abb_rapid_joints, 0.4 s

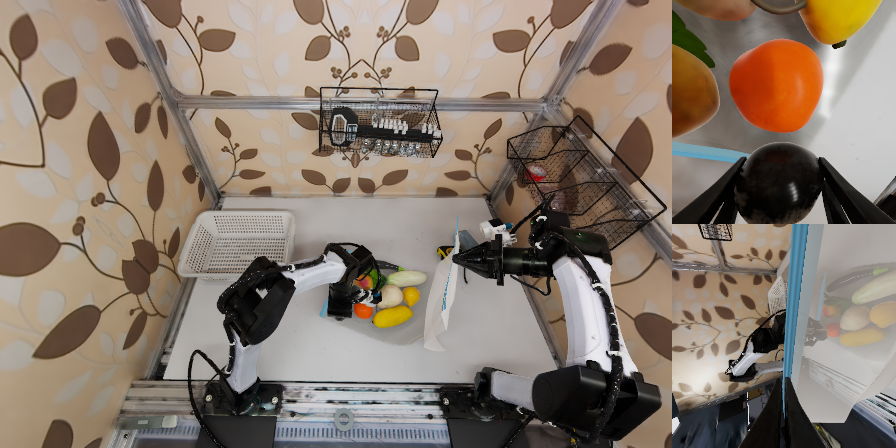R joints -15 73 79 -86 -65 12, 239 -210 323, 30 86 -41, -15 -38 -91, 3. L joints -45 112 77 -57 0 47, 244 56 44, -2 1 -100, -100 5 3, 70. Camera -123 62 889, 63 1 -78, 1 -100 0
T_ROB_R: MoveAbsJ [-14.9,72.9,78.8,-85.5,-65.4,11.8], vmax, fine, tool0;
T_ROB_R: g_MoveTo 2.7;
T_ROB_L: MoveAbsJ [-45.5,111.6,76.7,-56.8,0.3,46.6], vmax, fine, tool0;
T_ROB_L: g_MoveTo 70.3;

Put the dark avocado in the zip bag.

T_ROB_R: g_MoveTo 0.0;
T_ROB_L: MoveAbsJ [-47.2,113.9,78.4,-55.1,-0.4,45.3], vmax, fine, tool0;
T_ROB_L: g_MoveTo 66.1;
